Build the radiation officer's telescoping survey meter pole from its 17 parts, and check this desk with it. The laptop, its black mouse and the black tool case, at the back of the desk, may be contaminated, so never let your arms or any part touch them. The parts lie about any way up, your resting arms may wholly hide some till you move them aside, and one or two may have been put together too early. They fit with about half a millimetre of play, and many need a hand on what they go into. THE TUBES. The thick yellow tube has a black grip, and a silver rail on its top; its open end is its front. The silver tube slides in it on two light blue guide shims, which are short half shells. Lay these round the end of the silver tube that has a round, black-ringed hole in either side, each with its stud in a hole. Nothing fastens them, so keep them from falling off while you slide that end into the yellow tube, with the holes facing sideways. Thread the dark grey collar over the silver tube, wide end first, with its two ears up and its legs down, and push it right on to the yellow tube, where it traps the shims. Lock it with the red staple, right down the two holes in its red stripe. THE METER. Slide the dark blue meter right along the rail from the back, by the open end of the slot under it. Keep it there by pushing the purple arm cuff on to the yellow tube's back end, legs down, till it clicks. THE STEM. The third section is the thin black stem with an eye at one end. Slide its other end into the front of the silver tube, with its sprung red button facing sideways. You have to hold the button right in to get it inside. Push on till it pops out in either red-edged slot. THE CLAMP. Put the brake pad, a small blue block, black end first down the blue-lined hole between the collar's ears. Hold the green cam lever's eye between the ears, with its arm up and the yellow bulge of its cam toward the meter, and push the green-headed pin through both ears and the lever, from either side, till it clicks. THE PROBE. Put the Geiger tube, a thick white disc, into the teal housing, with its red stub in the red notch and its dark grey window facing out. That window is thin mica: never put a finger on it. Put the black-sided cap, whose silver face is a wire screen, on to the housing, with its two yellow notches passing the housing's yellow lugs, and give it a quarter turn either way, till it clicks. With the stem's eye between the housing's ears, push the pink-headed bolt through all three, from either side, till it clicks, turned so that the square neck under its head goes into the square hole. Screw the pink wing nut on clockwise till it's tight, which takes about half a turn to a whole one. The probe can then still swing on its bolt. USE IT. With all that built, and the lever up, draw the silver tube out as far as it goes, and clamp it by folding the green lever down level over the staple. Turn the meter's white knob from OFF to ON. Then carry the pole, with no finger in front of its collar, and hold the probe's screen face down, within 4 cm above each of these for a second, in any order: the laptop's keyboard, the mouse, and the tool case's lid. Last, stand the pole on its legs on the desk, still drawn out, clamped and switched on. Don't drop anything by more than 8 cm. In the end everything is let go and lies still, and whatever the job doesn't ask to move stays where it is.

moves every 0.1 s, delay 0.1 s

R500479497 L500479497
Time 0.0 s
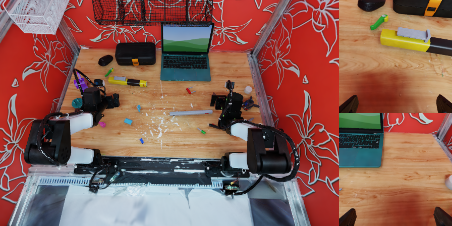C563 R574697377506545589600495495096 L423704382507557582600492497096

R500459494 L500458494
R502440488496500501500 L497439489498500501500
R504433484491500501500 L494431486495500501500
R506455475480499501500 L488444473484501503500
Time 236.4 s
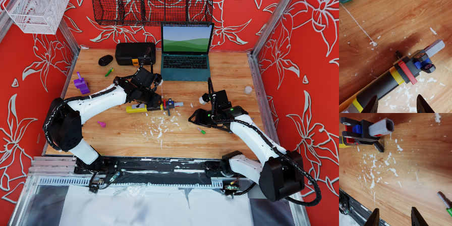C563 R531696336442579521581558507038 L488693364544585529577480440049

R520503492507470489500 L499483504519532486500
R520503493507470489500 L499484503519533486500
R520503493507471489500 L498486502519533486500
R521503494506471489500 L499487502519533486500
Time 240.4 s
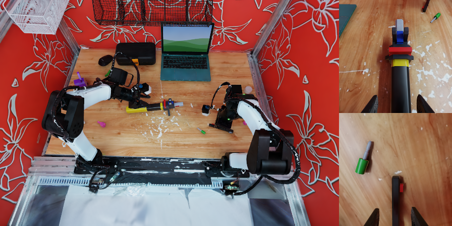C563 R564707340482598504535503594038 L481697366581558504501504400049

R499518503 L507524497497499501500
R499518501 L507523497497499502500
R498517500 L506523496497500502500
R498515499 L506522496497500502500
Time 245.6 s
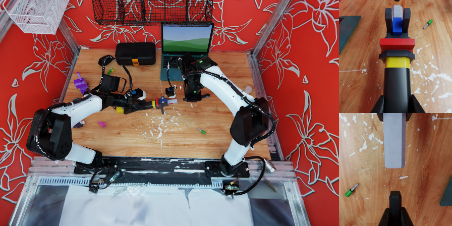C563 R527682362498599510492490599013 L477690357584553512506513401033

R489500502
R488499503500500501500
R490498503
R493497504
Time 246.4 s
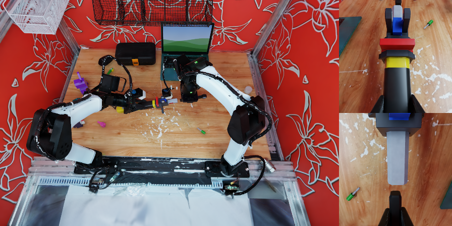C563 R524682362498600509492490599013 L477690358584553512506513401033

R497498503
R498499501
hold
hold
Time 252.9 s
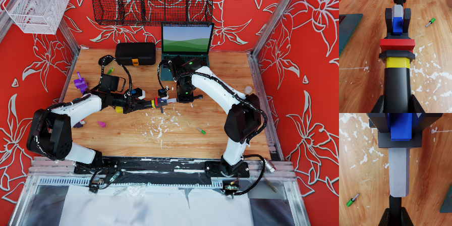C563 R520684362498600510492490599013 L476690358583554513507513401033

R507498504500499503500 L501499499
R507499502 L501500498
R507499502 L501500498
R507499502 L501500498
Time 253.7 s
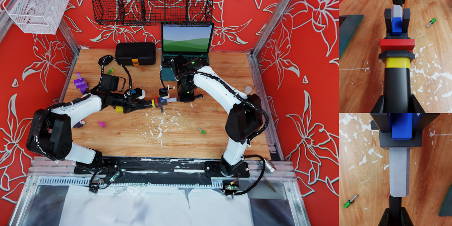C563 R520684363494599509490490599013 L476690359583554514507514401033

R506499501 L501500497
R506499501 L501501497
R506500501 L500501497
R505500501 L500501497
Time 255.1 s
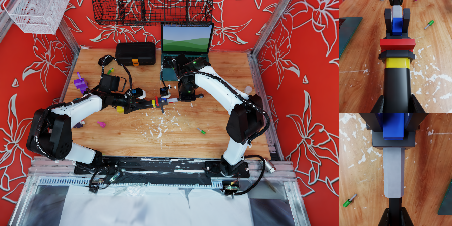C563 R521683364495599510491489599013 L477689358584552512506513401033

R500498499 L499501502
R499498498 L498501503
R499499498 L498501503
R499499498 L498501503
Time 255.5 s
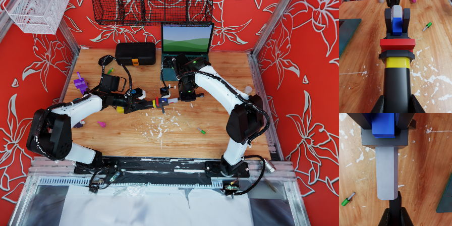C563 R521682364495599512491488599013 L477689357585551511505513401033

R499502497 L498501503
R499503497 L498501503
R499503498 L498501503
R499503498 L498501503
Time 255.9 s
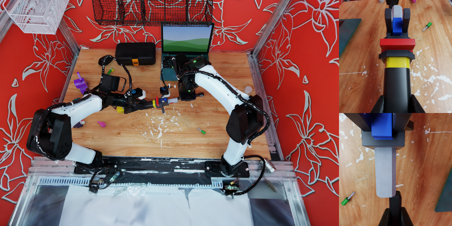C563 R521682364495599512491488599013 L477689357585552511505512401033

R499503499 L498501503
R499502499 L499501503
L499501503
L499500502
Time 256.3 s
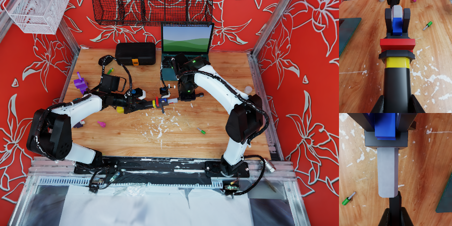C563 R521682364496599511490489599013 L477689358585552511506513401033

hold
hold
hold
hold
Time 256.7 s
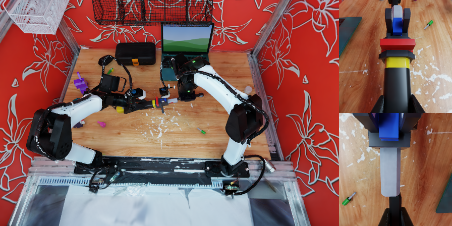C563 R521682364496599511490489599013 L477690358584553512506513401033

R503500499499501500500
R506500497
R506500496498502499500
R504500496
R501501496
R501501498
hold
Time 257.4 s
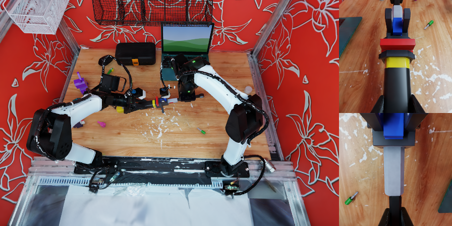C563 R521682363496599509491490599013 L477690358584553512506513401033

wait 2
R500501499
R499501499
R498501499
hold
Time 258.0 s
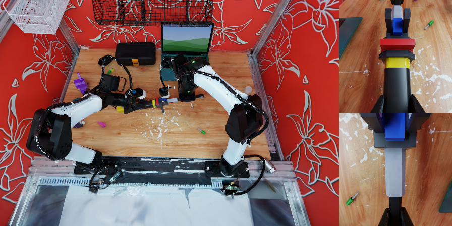C563 R521683363496600509492491599013 L477689358584553512506513401033

R498500500
R498500501
R498501500
R499502500
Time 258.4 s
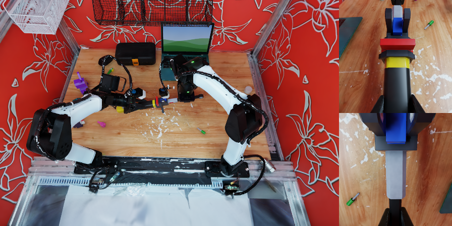C563 R521683362496600509492491599012 L477690358584553512506513401033

R499501501
R499501502
R499500502
R499498502
R499498501
R499497499
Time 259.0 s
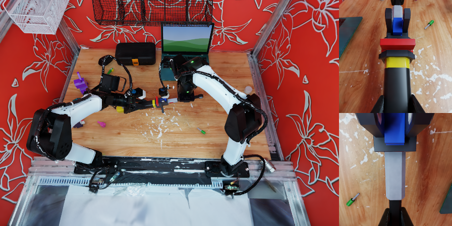C563 R520683363497600509492491599012 L477690358584553512506513401033

R499498499
R500499498
R500500498
R500501499
R500500500
R500499500
R499499500
R498500500
R497500500
R496500500
R495500500
R494500500
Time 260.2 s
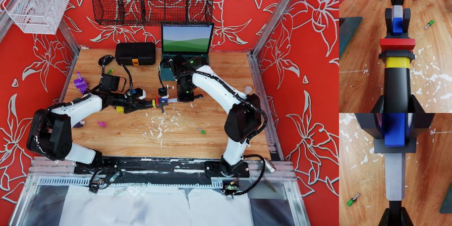C563 R520683362497600509492491599013 L477690358584553512506514401033

R496500500
R498500500
hold
hold
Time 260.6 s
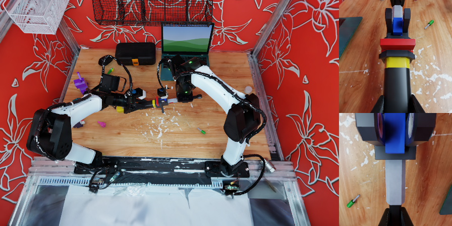C563 R519683362497600509492491599013 L477690358584553512506514401033

R496500500
R493501500501500500500
R494501500
R493501500
R493502500
R493501500501500501500 L501499500
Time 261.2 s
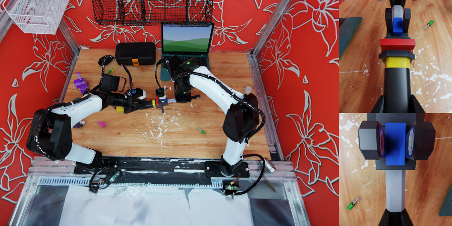C563 R517683362496600509492490599013 L477690358584553512506514401033

R494501500
R493500500 L501498500501500499490
R492501500501499502500 L502497500
R493500500 L502497500
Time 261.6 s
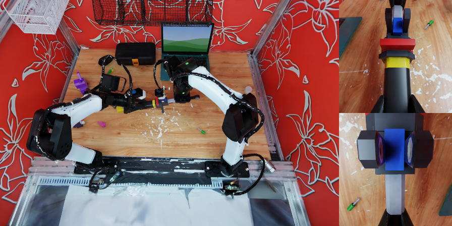C563 R516684362497599510493490599013 L477690358584553512506513401033

R493501499500498503500 L502497500
R493501499500498503500 L502497500
R493501499500498503500 L502497500
R493501499 L502497500
R494501499 L502497500
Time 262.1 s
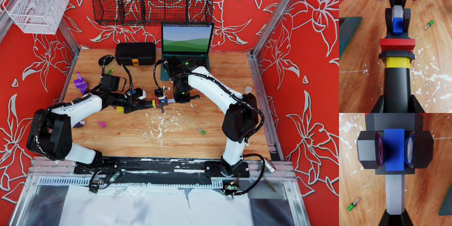C563 R516684362497599510493490599013 L477690358584553512506513401033

R494501499 L502497500
R494501498 L502497500
R494501498 L502497501
R495501498 L502497501
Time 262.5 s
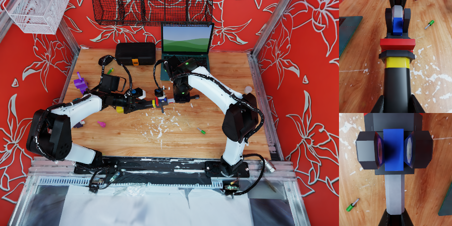C563 R516684363497599511493489599012 L476690358584553513507513401033

R495500498 L502497500
R495499498 L502497500
R496499497 L502497500
R496499498 L502497500
R496499498 L502497501
R496499498 L502496501
R496499498 L502496501
R496499498 L502496501
R496499498 L502497501
R498499499500500501500 L501498500501501499490
R500500500500500500500 L500500500500500500490
R500500500500500500525
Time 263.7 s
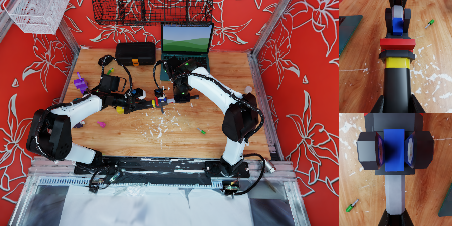C563 R516684363497599511492489599013 L476690358584553513507513401033

R500500500500500500525
R499500500500500500516
R499499503 L500500497
R499499503 L500500497
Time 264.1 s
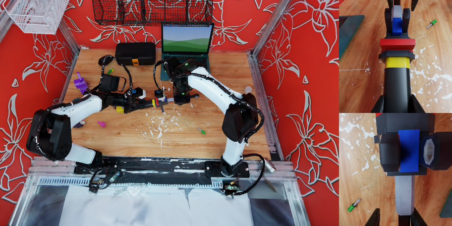C563 R516684362497600509492491599036 L476690359583553514508513401033

R499499503 L500500497
R504498504501499508500 L500500497
R508498504500498515500 L500500497
R512497504499497522500 L500500497
R516494506499497523500 L500499498
R519494506499498522500
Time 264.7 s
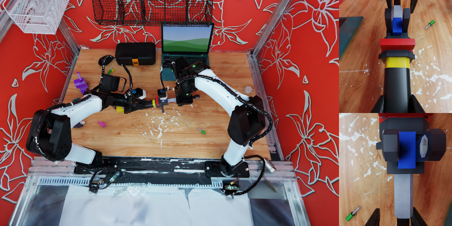C563 R515685361479598507490491599036 L477688358585552512506514401033

R526493508500499520500 L494508502497497504490
R528494506500500517500 L492512504496495506490
R526494505500500514500 L492512504496495506490
R524496503499500511500 L493512503497496505490
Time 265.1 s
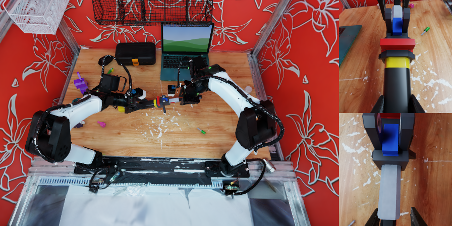C563 R517685362453588504489490599036 L479687357587549511504515401033

R524497502499500510500 L494511503497496505490
R526499500498501508500 L495509503498497504490
R527499499498502508500 L497507502498498502490
R524499499498502505500 L498505502
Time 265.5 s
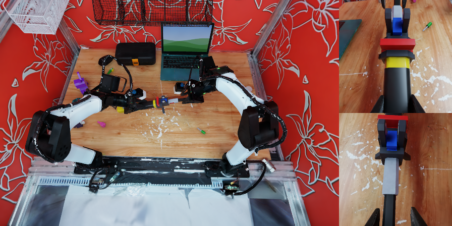C563 R519684363438579502488488599036 L477689357584552512505514401033

R521500498498503501500 L499502501
R519501498498504497500
R519504498498505494500
R521505498497506493500
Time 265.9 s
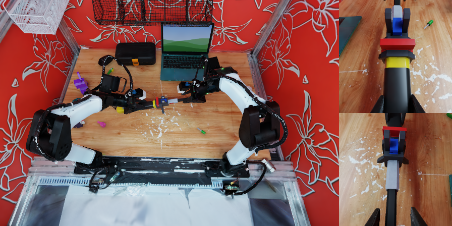C563 R519682363431573501487486598036 L477690357584553512506513401033

R522506498497506492500
R520506498497505492500
R515507497497504493500
R509507498498502494500
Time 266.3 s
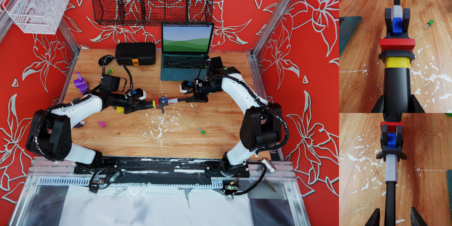C563 R522682364433574503490486598036 L477690357584553512506513401033

R506505499499501496500
R503503500
hold
hold
